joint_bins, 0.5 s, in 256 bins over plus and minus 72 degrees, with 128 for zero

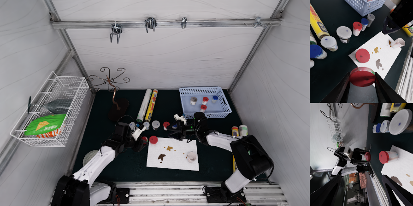R joints 22 98 45 30 -67 68, 294 -18 159, -1 99 -15, 2 -15 -99, 90. L joints -17 69 37 -19 32 13, 263 132 108, 35 -66 -67, -71 -65 27, 52. Camera -83 62 905, 62 0 -78, -1 -100 -1

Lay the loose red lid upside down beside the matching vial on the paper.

129 129 128 153 129 136 250 121 168 116 232 153 106 123
